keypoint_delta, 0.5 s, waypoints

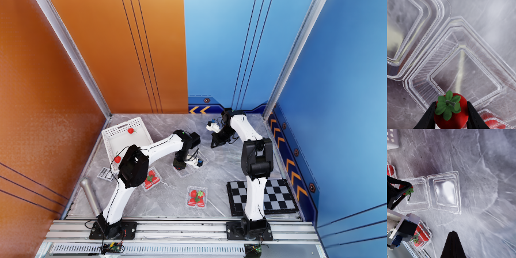R 100 762 519, -49 87 -8, 75 46 48, 0. L -85 837 439, -16 99 -2, -15 -5 -99, 36. Camera 892, -1 76 65, 100 1 0

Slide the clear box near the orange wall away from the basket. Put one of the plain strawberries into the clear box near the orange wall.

R500500500500500500500500500 L491511489510505514509499506
